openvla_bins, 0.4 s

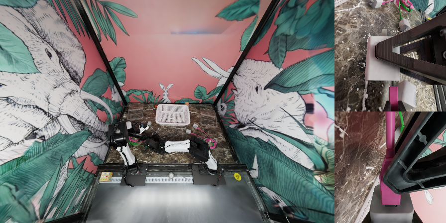R -101 210 854, -17 -36 92, -43 -81 -40, 34. L -160 232 847, 91 30 28, 17 34 -92, 8. Camera 900, 2 -63 -77

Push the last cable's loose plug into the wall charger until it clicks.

127 129 127 127 127 127 49 128 129 128 127 127 127 0
